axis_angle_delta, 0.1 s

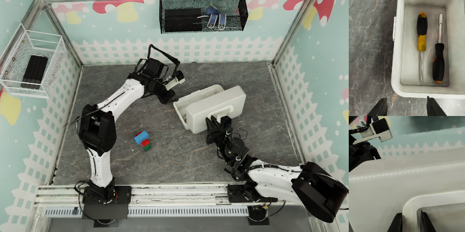R 262 -131 177, 93 37 -2, 36 -92 -13, 19. L 405 20 150, 23 -57 -79, -89 -45 6, 42. Camera -165 4 948, 50 1 -86, -1 -100 -2

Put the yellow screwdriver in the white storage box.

right position: 0.5 0.3 1.4; rotation: 0.97 0.21 0.12 0.8; gripper: 0.0
left position: 0.1 3.0 5.4; rotation: -0.62 -0.78 -0.08 5.7; gripper: 4.2
